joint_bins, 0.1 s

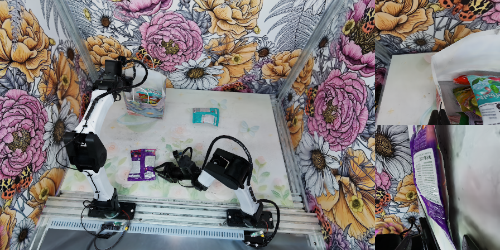R joints 59 120 38 61 -22 83, 182 124 31, 12 93 -34, -6 -34 -94, 49. L joints -1 105 104 -38 -6 5, 523 307 283, 78 9 -62, 0 -99 -14, 3. Camera -174 -12 980, 56 1 -83, 5 -100 3

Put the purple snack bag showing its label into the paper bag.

130 131 134 124 130 128 137 128 128 128 128 128 128 0
